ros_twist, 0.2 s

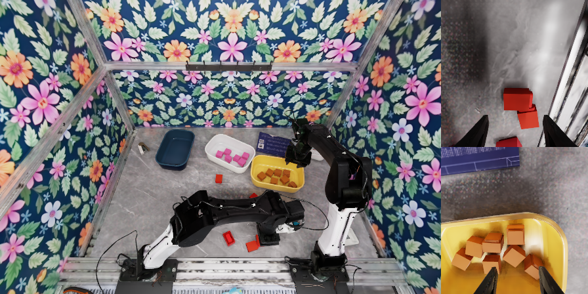R 410 -283 104, 14 0 -99, -34 -94 -5, 45. L 107 -117 62, 0 -3 -100, -100 -8 1, 63. Camera -152 50 875, 65 0 -76, 0 -100 0

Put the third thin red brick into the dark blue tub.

right_twist: {linear: {x: 0.000, y: 0.000, z: 0.000}, angular: {x: 0.00, y: 0.00, z: 0.00}}
right_gripper: {position: 0.045}
left_twist: {linear: {x: -0.001, y: 0.004, z: -0.003}, angular: {x: -0.02, y: 0.00, z: 0.01}}
left_gripper: {position: 0.063}
